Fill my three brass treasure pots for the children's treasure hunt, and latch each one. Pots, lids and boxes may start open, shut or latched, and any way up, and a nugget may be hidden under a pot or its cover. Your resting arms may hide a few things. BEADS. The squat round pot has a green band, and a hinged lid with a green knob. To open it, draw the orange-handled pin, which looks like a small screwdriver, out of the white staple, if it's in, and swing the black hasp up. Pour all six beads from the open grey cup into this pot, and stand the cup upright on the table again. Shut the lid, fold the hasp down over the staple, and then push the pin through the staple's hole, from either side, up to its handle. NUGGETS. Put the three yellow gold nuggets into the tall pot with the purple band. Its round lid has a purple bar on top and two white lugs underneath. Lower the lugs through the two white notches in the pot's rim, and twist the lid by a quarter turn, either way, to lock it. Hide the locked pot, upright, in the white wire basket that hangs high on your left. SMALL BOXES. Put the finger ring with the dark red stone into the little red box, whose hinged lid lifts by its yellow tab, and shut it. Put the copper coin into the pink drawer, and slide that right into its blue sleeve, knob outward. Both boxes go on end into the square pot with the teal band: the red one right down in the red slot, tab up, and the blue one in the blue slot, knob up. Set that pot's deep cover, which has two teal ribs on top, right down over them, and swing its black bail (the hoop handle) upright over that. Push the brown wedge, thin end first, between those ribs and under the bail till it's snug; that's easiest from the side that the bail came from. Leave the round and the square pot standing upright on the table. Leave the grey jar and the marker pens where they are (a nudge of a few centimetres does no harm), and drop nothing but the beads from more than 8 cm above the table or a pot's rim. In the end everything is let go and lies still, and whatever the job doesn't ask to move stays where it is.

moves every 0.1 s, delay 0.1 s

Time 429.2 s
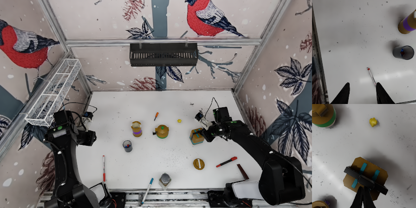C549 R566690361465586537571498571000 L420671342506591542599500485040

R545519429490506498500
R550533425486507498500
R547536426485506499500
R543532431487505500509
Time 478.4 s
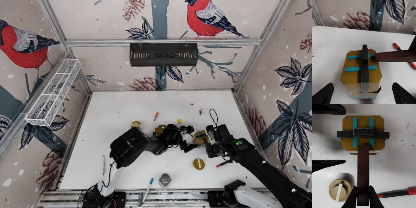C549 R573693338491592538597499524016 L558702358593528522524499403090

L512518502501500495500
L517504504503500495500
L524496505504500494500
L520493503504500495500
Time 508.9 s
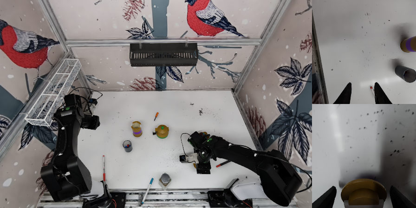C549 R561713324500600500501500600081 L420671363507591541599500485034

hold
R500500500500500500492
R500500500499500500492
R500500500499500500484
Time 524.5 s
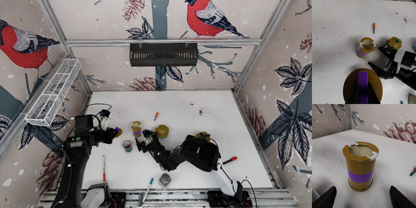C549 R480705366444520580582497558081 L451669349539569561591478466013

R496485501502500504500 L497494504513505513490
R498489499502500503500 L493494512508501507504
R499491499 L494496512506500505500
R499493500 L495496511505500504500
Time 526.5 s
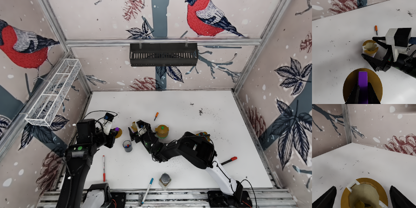C549 R470695376444510582583502556081 L451667349533565568591498458013

R500527500496498494500
R500527500496498494500
R500524500497499495500 L500500499500501499490
R501517501497499496500 L500500499500501499504
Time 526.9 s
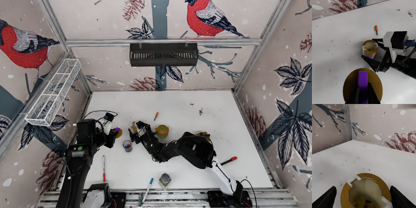C549 R470699376443513581582500557081 L451667349533565568591497459013

R501507501
R500498501
R500496501 L501500499500501499490
R499495500
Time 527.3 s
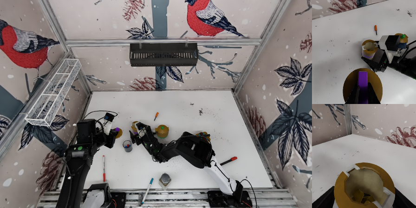C549 R470703376443517580581499558081 L451667349534565568591497458013

R499495500 L500500500500500500504
R500496500
R500496500
R500497500
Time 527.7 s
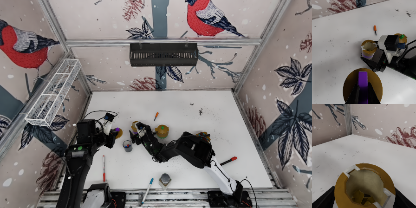C549 R470703376443517580581499558081 L451667349534565568591496458013

R500497500
R500497500
R500497500 L500500500500500501490
R500497500501501501491
R500497500501501501491 L500500500500500500504
R500497500501500501482
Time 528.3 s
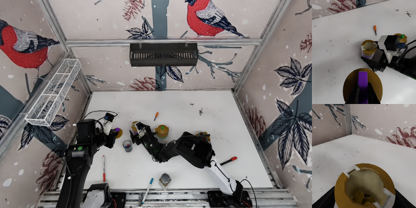C549 R470703376443517580581499558075 L451667349534565568591496458013

R500497501501500501482
R500497500501500501482
R500497500501500501491
R500498500501500501492
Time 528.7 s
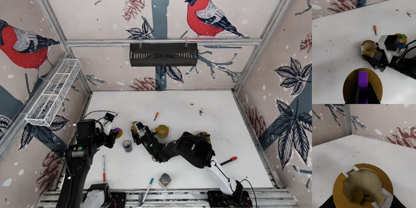C549 R470703376443517580581499558058 L451667349534565568591496458013

R500498500501501501492
R500497500
R500498500
R500498501 L500500500500500500490
R500498501 L500500500500500500504
R500498501
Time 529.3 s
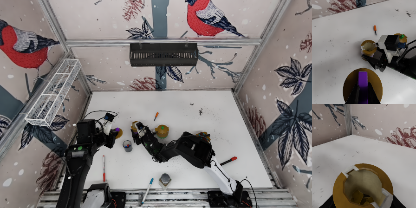C549 R470703376443516580581499558058 L451667349534565568591496458013

hold
L500500500500500500490
hold
L500500500500500500504
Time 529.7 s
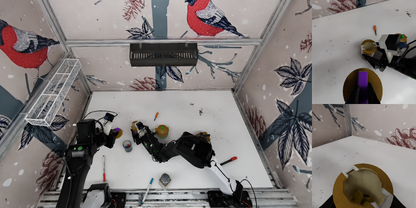C549 R470702377443515581582499558058 L451667349534565568591496458013

hold
R500489499498499497490
R500477498497498495490
R493454492499492498490
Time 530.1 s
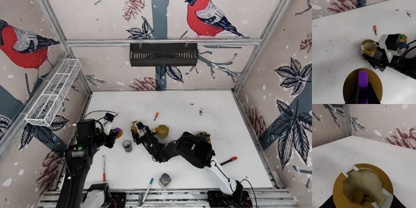C549 R470703376443517581582499558058 L451667349534565568591496458013

R486429485502485503490 L500500500500500500490
R496430469503474505490
R509445454502466502490 L500500500500500500504
R525473442500460498490
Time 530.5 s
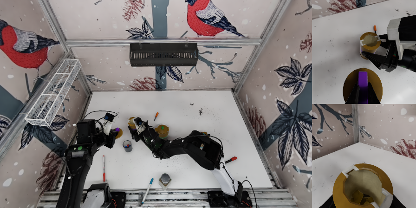C549 R469686372433514573574500568058 L451667349534565568591496458013

R530488439500457496490
R529495436500455497490
R528494432501454499490
R527488430503453502490
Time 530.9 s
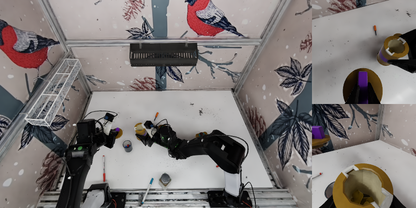C549 R480684359413519545546500589058 L451667349534565568591496458013

R529484430506453504490
R531497432507454504490 L511503493500494501500
R533513433507455503490 L523507485500489501490
R533540440501461499490 L535507479501490500504
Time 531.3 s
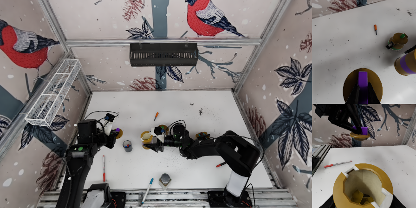C549 R489682344402515509509497600058 L454669347534566567591497458013

R532559448495467495490 L533503481503489499500
R523551462494476495490 L530501487503487498500
R516534471494484496490 L530501489504487497490
R509511478497489499490 L533500490504487496490
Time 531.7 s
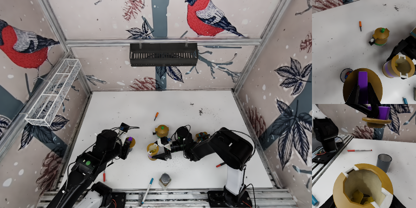C549 R496695334403518484483499599058 L470671337536566566588498453013

R507504483497492500490 L535499490505487495504
R507507485496494498490 L550498484505495494500
R507508486495494497490 L564497478505501493500
R507508488495496497490 L550507492504499496500
